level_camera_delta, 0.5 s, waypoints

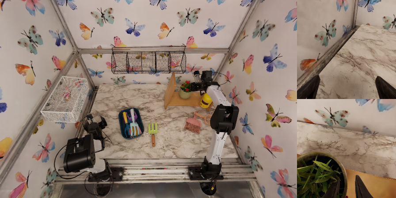R 361 725 696, -13 72 68, 98 0 20, 26. L -381 801 430, -44 30 85, 88 -2 47, 93. Camera 902, 0 79 62, 100 0 0

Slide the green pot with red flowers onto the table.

R497517505500499500499 L500500500500500500500
